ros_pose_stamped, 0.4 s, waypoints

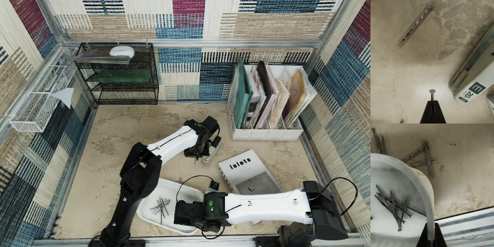R 90 -4 99, 28 4 -96, -34 -93 -13, 5. L 359 5 70, 22 0 -98, -5 -100 -2, 2. Camera -112 62 886, 62 -2 -78, -2 -100 0
right_pose: {position: {x: 0.0901, y: -0.0037, z: 0.0989}, orientation: {x: -0.974, y: 0.180, z: -0.134, w: 0.044}}
right_gripper: {position: 0.0046}
left_pose: {position: {x: 0.3595, y: 0.0047, z: 0.0696}, orientation: {x: -0.994, y: 0.027, z: -0.110, w: 0.005}}
left_gripper: {position: 0.0018}

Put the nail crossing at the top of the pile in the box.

right_pose: {position: {x: 0.0902, y: -0.0036, z: 0.0990}, orientation: {x: -0.973, y: 0.181, z: -0.135, w: 0.045}}
right_gripper: {position: 0.0000}
left_pose: {position: {x: 0.2349, y: 0.0838, z: 0.1871}, orientation: {x: -0.980, y: 0.197, z: -0.040, w: -0.006}}
left_gripper: {position: 0.0000}
